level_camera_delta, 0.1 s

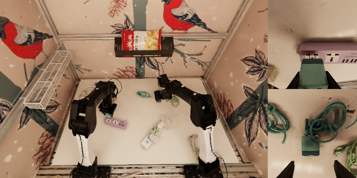R 198 817 603, -6 94 35, 99 0 17, 70. L -174 794 445, -5 98 -17, 96 0 -29, 41. Camera 882, -1 77 64, 100 1 0

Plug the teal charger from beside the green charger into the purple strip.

L500502501500500500459
